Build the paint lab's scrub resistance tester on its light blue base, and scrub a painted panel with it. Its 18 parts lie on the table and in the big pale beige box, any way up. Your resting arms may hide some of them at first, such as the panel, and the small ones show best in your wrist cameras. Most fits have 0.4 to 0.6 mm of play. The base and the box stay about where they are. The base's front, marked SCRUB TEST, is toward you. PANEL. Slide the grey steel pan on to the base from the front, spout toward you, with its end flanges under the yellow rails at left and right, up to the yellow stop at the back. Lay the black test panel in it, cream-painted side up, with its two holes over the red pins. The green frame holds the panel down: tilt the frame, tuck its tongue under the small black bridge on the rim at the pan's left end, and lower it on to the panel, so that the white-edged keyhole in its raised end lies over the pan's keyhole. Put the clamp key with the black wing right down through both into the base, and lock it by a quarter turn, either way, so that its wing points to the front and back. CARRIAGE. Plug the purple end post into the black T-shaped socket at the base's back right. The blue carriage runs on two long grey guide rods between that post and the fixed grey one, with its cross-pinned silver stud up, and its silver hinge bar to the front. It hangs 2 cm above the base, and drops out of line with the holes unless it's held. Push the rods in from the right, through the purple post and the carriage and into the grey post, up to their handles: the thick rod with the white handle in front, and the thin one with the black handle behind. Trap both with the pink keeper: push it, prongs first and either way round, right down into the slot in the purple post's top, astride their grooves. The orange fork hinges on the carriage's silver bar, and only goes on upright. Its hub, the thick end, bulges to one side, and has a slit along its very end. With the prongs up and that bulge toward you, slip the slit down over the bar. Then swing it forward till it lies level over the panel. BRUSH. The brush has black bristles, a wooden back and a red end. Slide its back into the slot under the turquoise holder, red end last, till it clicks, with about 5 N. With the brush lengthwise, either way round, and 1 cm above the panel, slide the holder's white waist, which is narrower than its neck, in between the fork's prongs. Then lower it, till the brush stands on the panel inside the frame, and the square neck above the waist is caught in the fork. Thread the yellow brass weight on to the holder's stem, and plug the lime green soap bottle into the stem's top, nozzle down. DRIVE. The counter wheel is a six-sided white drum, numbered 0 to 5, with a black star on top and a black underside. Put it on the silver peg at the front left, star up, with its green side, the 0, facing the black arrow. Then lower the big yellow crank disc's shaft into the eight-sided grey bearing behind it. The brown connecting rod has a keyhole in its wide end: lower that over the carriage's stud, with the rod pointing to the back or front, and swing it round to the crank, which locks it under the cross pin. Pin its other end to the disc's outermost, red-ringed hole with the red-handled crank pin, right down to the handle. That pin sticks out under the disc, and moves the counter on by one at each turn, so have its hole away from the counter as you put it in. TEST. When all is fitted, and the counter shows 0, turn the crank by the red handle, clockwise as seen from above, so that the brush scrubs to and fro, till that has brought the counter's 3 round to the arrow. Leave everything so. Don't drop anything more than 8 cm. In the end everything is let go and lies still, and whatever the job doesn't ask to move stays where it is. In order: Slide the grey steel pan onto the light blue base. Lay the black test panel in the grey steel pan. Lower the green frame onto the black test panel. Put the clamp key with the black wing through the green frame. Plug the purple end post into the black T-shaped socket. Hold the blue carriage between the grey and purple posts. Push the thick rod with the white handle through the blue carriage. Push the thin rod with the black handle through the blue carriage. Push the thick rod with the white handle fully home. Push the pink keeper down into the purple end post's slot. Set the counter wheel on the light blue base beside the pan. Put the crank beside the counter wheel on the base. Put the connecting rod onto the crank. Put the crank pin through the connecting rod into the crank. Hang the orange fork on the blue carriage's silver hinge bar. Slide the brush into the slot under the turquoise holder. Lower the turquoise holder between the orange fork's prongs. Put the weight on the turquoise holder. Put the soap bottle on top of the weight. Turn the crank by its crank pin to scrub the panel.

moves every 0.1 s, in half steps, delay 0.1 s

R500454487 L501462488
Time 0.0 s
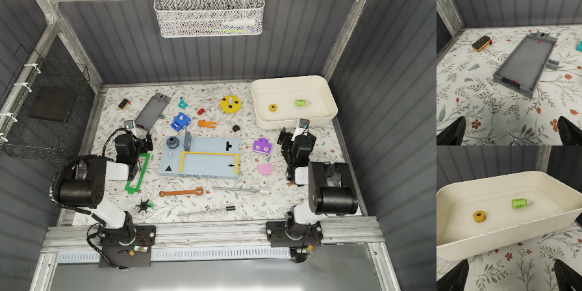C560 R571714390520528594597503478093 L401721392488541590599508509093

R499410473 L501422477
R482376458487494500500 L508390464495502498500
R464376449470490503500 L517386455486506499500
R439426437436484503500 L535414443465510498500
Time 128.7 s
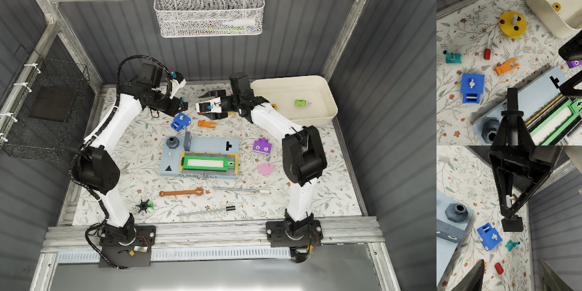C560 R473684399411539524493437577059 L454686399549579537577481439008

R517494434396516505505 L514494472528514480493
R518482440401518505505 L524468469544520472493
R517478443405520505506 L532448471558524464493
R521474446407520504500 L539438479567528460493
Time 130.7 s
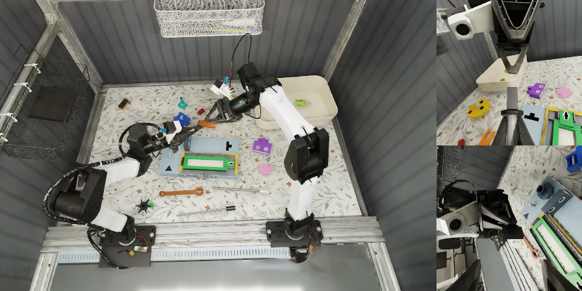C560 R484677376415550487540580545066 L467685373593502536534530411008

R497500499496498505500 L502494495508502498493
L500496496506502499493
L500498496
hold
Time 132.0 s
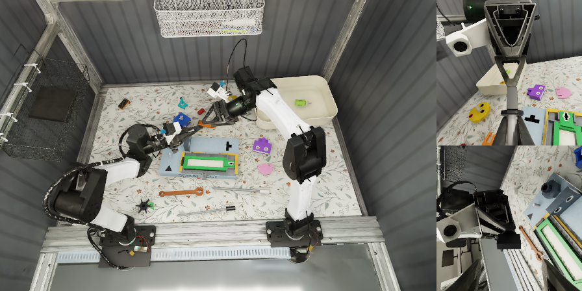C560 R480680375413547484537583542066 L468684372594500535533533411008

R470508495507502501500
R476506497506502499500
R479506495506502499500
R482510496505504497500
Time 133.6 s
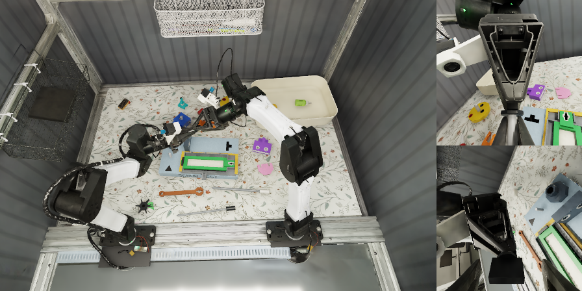C560 R472685373414548484537582543057 L468684372594500535533533411008

R501492497501502502460
R504496503502502499469
R502496504502502499469
R502496504502502499469
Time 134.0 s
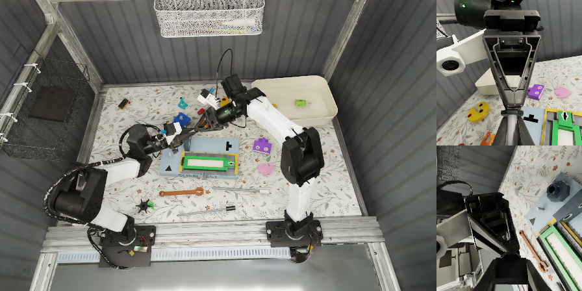C560 R472685372413548484537582543031 L468684372594501535533532411008

R502496504
R502498504
R502498504
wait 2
L500498500500500500528
L500498500500500500528
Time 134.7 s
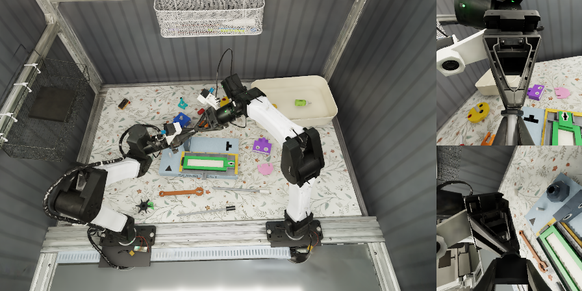C560 R472685373414548485538582544031 L468684372594500534533533411014

L500498500500500500520
R499496498
R498494496
R498494496
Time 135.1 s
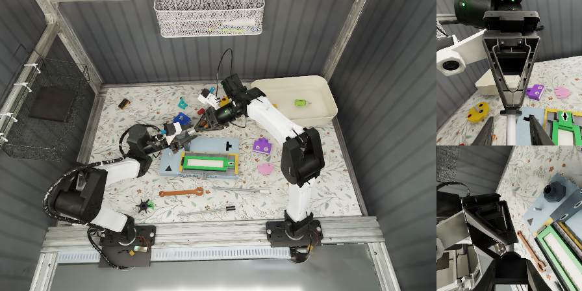C560 R472685373414549486539581544031 L468684372594500534532532411034

R496494497
R496494497
R498494496
R499496498
R499496498
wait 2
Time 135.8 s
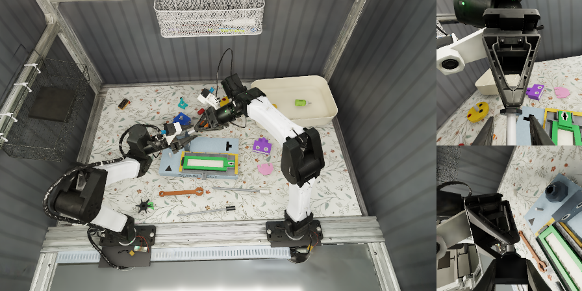C560 R472684373414548485538581544031 L468684372594501534532532411034

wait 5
L489500497
L480500492
L445510482492498502500
L412526470483496502500
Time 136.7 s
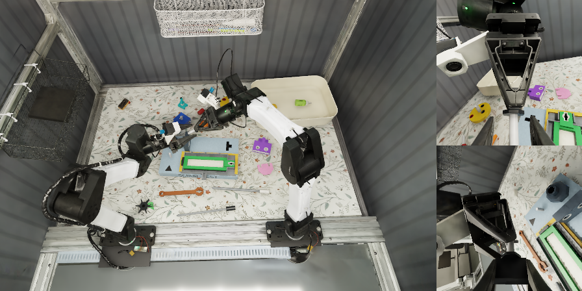C560 R472684373414548485538582544031 L465683372593500536534533412034

L393552491455476506500
L397570514431462507500
R512510496498506488490 L402586532414448509500
R525520491496514475490 L398602543403438513500
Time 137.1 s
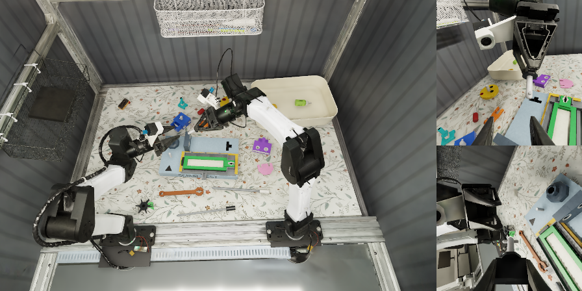C560 R472684372414548485538581544031 L448687373586511550548517414034

R554544482492530447490 L394590548406434516500
R578564476489544424490 L391576547414432517500
R598584468482554407490 L388568541418432521500
R610600464479560398490 L388566537421432522500
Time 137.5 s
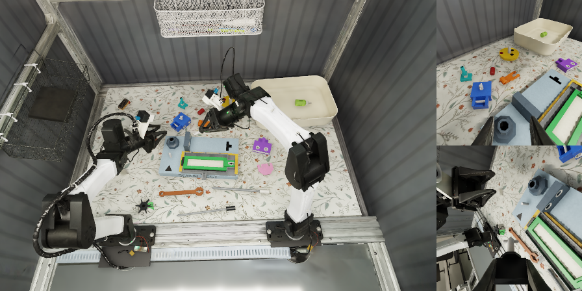C560 R478685371423564495558572539031 L434693381567536565571495430034

R622608462477566392490 L386568533420434524500
R633604461477568390490 L385572527417434526500
R621590463483562400490 L385570523417436531500
R606576469490556410490 L385564518418438533500
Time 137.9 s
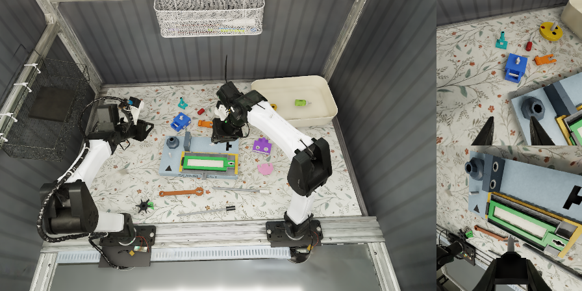C560 R491696365459591505590540516031 L419697390540565565590486459034

R581578473492542425490 L391554529427444532500
R560588477491532437490 L397544541435450530500
R549588481488522452490 L418534542450462525500
R545584483488516461490 L434530538460470519500
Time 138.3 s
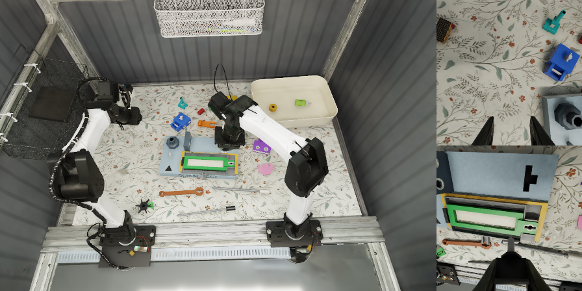C560 R498702361486599507599514500031 L405700402513586550599493487034

R540564486491512471490 L455528517471478513500
R533550489494508476490 L467526511479484507500
R528540492494506480490 L478526498484490504500
R523536492495506482490 L486524494488492502500
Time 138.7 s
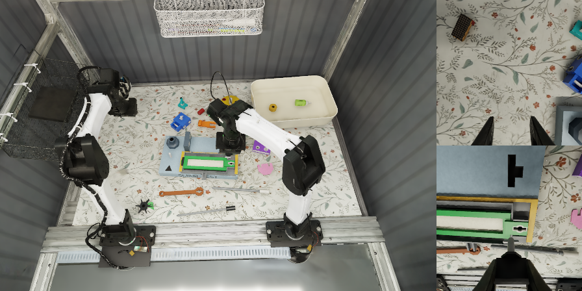C560 R501708360494600504600507496031 L399701408503591541600498496034

R521534493495506482490 L488522495489494501500
R523534492495506482490 L491522496491494500500
R523532492495506482490 L492520498491496500500
R523532492495504482490 L491522500493496499500
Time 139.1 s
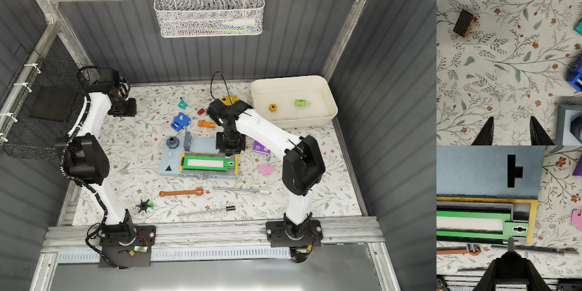C560 R501709360494600505600506495031 L399701407502592540600499497034

R519528492494504485490 L493520499493496499500
R515520494496502488490 L495512498
R509508495499502494490
R507502496
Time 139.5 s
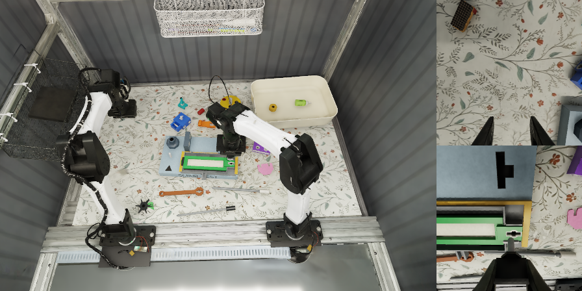C560 R503712360500600503600500493031 L398704407502593537600498499034

R503500496
R503498496
hold
hold
hold
R500496500
R498496501
R498496501
hold
R498496501
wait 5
R499502498
R500508496498498501490
R500508496
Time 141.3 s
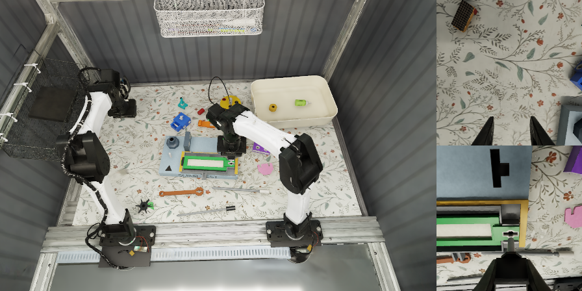C560 R504713359502600503600499493031 L398704407502593537600498499034

R499512498
R497516499
R498520501
R496516502
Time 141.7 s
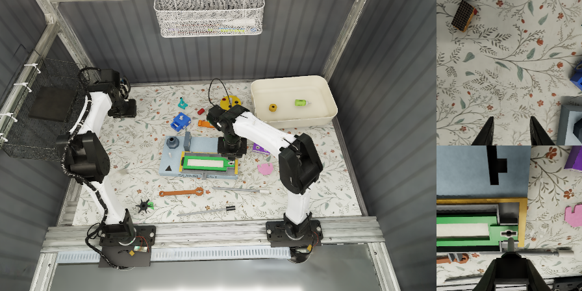C560 R505714358502600502600498493031 L398704407502593537600498499034

R494510506
R494506506
R494504506
R496504505
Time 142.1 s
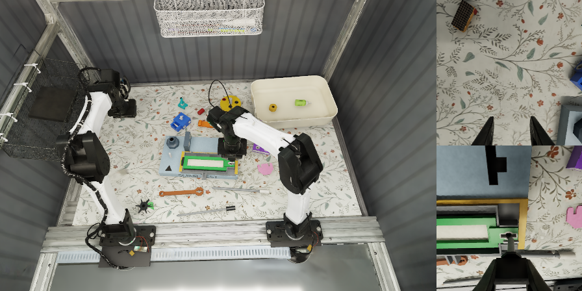C560 R505715358502600502600498493031 L398704407502593537600498499034

R496504502
R496504502
hold
hold
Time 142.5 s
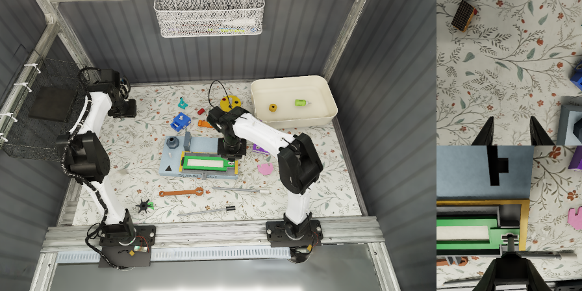C560 R504716358501600502600499493031 L398704407502593537600498499034

hold
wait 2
R502506499
R502512499
R500514500
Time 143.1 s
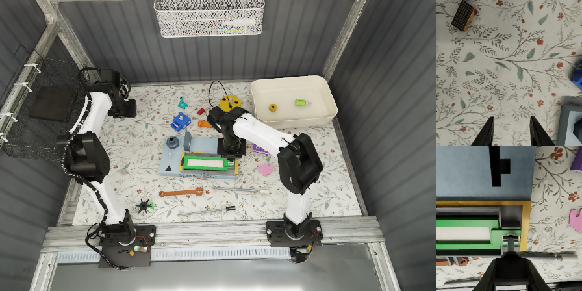C560 R504716358501600502600499494031 L398704407502593537600498499034

R498514501
R499516503
R499514503
R499516503
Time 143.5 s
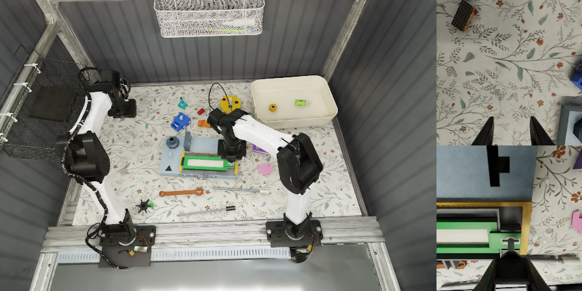C560 R504718358501600502600499494031 L398704407502593537600498499034

R499518503
R501518502
R499520503
R499520503
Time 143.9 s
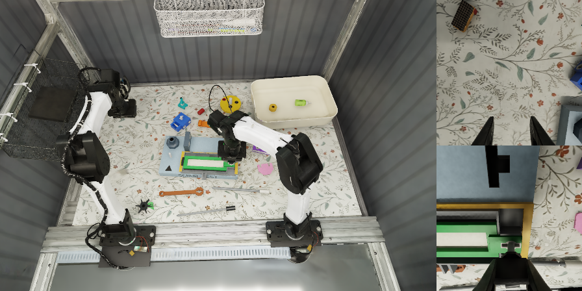C560 R504720358501600503600500494031 L398704407502593537600498499034

R499520503
R501522502
R499524503
R501522502
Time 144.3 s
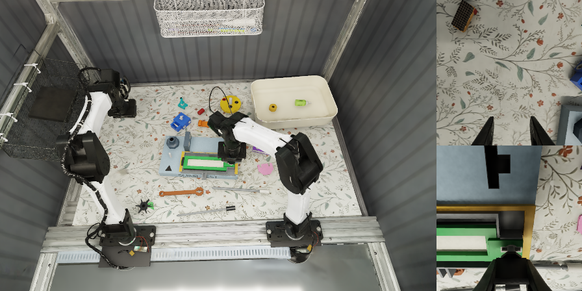C560 R504722358500600503600500494031 L398704407502593537600498499034

R499524503
R499526503
R501526502
R501522502
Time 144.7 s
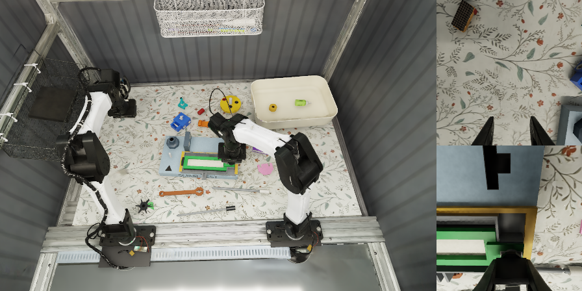C560 R504724358500600504600500494031 L398704407502593537600498499034

R501518502
R501516502
R501516502
R501514502
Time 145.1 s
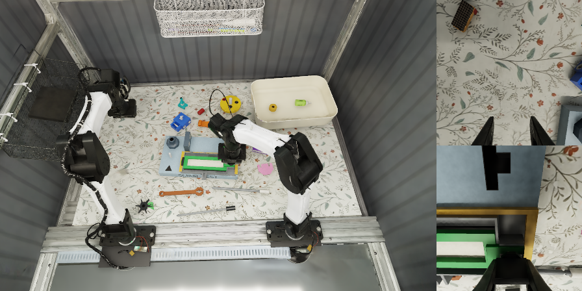C560 R504725358500600503600500494031 L398704407502593537600498499034

R501510502
R500500500500500500490
hold
R500498500
R500496500
R500494500
R500492500
R500492500
R500494500500478500490
R500496500500454500490
R500496500500436500490
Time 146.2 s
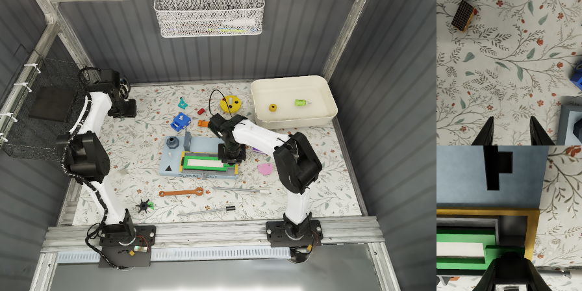C560 R504725358500600503600500499031 L398704407502593537600498499034

R500496500500426500490
R500496500502422499490
R500496500502420499490
R501496502502418499490
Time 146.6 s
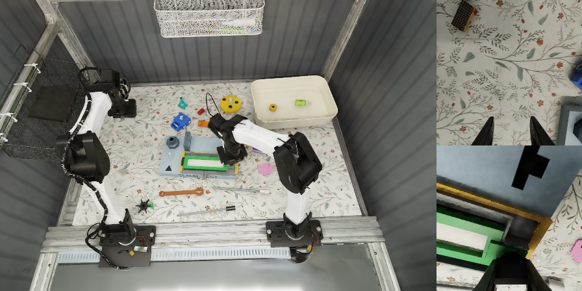C560 R504725359499600503593500536031 L398704407502593537600498499034

R501496502502416499490
R501496502502416499490
R501496502500416500490
R501496502500416500490
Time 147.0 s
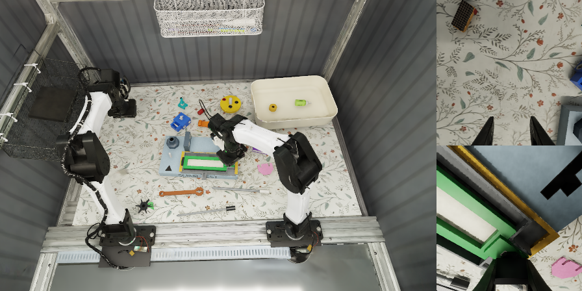C560 R504725359498600503575499566031 L398704407502593537600498499034

R500496500500416500490
R499496498500416500490
R499496498500418500490
R499496498499418498490
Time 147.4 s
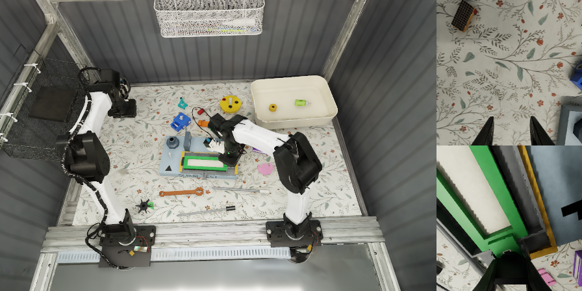C560 R503725359498600502543499590031 L398704407502593537600498499034

R499496498499416498490
R499496498500440500490
R500496500498462501490
R500496500498480501490
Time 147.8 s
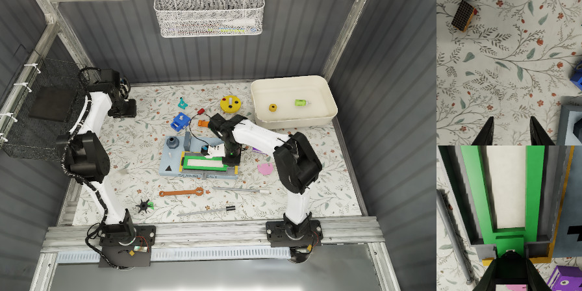C560 R503725359498600501508499600031 L398704407502593537600498499034

R499496498498490501490
R499496498
R499496498
R499496498
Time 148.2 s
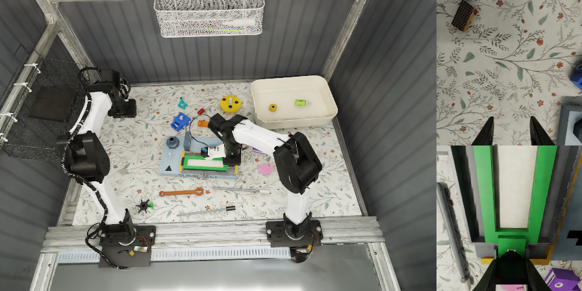C560 R503725359498600501504499600031 L398704407502593537600498499034

R499496498
R499496498
R499496498
R499496498
R499496498
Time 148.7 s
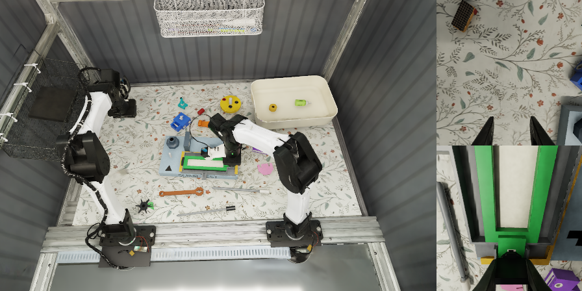C560 R503725359498600501503499600031 L398704407502593537600498499034

R497496499
R497496499
R497496499
hold
hold
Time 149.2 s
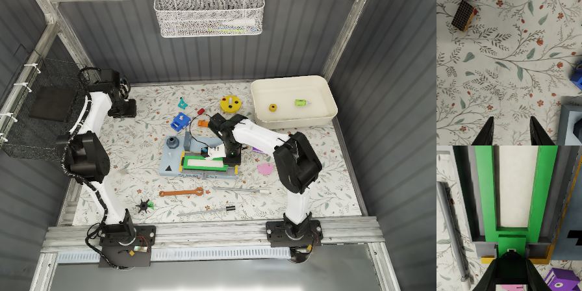C560 R503725359498600500504500600031 L398704407502593537600498499034

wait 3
R500494500
R501492502
R501492502500500500528
R500492500500500500528
R500494500500500500525
R504502500
R507506501
